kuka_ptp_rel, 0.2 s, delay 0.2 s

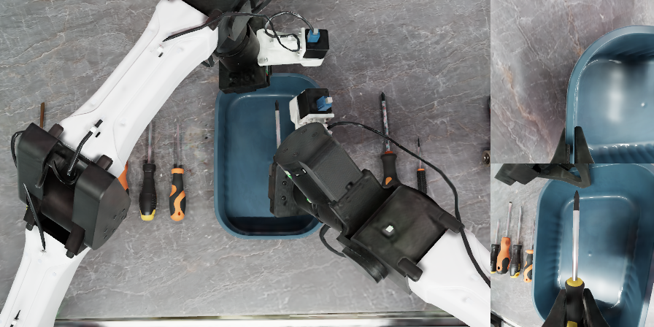R joints 46 83 55 -31 0 43, 254 -52 117, 36 36 -86, 10 -93 -35, 17. L joints -34 147 139 -75 20 55, 403 -27 59, -10 -33 -94, -99 -1 11, 6. Camera 159 -1 777, 16 0 -99, -1 -100 0

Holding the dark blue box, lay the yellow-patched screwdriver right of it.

R: PTP_REL {A1 -3.56, A2 -4.70, A3 -3.85, A4 -0.21, A5 1.20, A6 -3.31}
R: GRIP(0.0)
L: GRIP(0.0)
